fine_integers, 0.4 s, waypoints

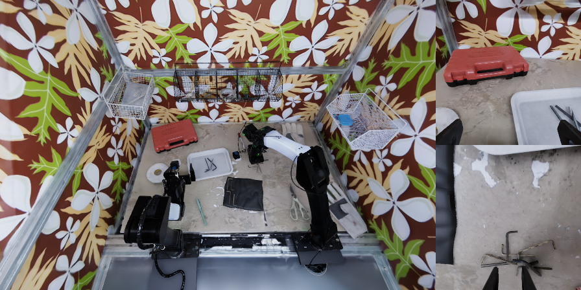R 393 -84 69, 8 4 -100, 100 4 8, 20. L 345 290 125, 98 1 -18, 2 -100 3, 94. Camera -118 114 892, 61 -1 -79, -5 -100 -2
39328,-8370,6945,21541,22419,1323,2017,34482,28953,12506,24042,522,20074,9360

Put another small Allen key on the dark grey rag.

39184,-8605,1040,21743,22642,-337,2124,34490,28949,12526,24039,511,20084,9360
